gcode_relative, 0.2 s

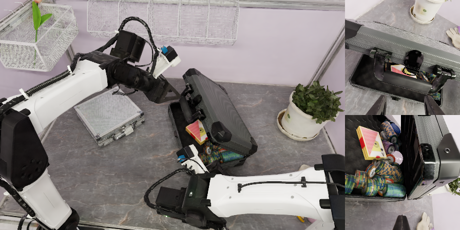R 199 -92 158, 90 -25 -36, 13 -64 75, 0. L 378 49 257, 31 -73 -60, -83 -51 20, 45. Camera -119 0 721, 66 7 -75, 10 -99 0

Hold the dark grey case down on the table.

T2 G91 G1 X4.6 Y8.0 Z-15.5 A-0.3 B5.7 C6.0 S45.9
